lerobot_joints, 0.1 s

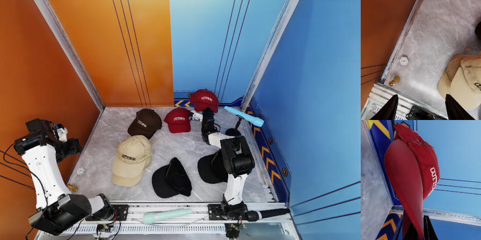R joints 14 109 62 40 24 -89, 541 -243 202, 98 -18 -12, 12 2 99, 6. L joints 36 71 85 -81 4 11, 207 439 266, 37 17 -92, 42 -91 0, 66. Camera -134 -64 891, 65 0 -76, 0 -100 0
{"right_j1.pos": 13.9, "right_j2.pos": 109.4, "right_j3.pos": 62.1, "right_j4.pos": 39.6, "right_j5.pos": 23.8, "right_j6.pos": -88.9, "right_grip.pos": 7, "left_j1.pos": 36.2, "left_j2.pos": 70.6, "left_j3.pos": 85.2, "left_j4.pos": -81.4, "left_j5.pos": 4.5, "left_j6.pos": 10.7, "left_grip.pos": 73}

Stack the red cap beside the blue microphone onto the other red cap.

{"right_j1.pos": 18.0, "right_j2.pos": 111.1, "right_j3.pos": 65.2, "right_j4.pos": 39.8, "right_j5.pos": 24.6, "right_j6.pos": -89.3, "right_grip.pos": 0, "left_j1.pos": 36.2, "left_j2.pos": 70.6, "left_j3.pos": 85.2, "left_j4.pos": -81.4, "left_j5.pos": 4.5, "left_j6.pos": 10.7, "left_grip.pos": 72}
